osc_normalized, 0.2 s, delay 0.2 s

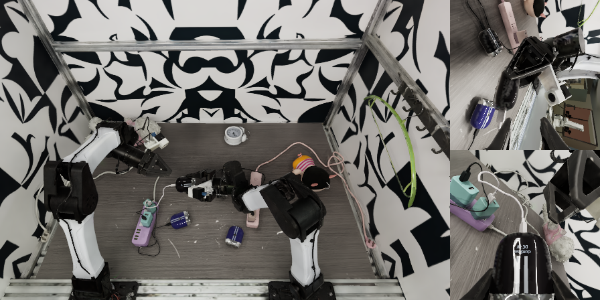R 330 57 122, 19 96 -20, 69 2 72, 57. L 336 128 188, -22 -88 -42, -30 -35 89, 28. Camera -132 -67 891, 63 0 -78, 0 -100 0

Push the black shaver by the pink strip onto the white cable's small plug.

[0.027, 0.027, -0.081, -0.136, 0.165, -0.026, 0.68, 0.081, -0.022, 0.040, 0.015, -0.020, 0.055, 0.41]
